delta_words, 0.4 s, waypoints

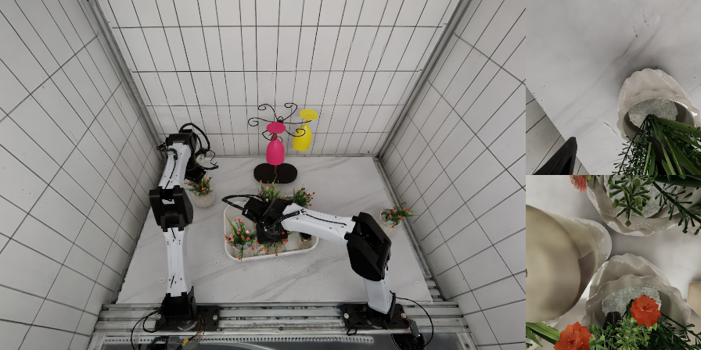R 26 798 365, -3 98 18, 99 0 14, 0. L -307 762 605, -16 98 7, 93 17 -33, 63. Camera 882, 0 77 64, 100 0 0

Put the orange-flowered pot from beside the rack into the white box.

R right 14 up 52 away 6 tipaway 1 L down 3 near 1 tipaway 0 open 1
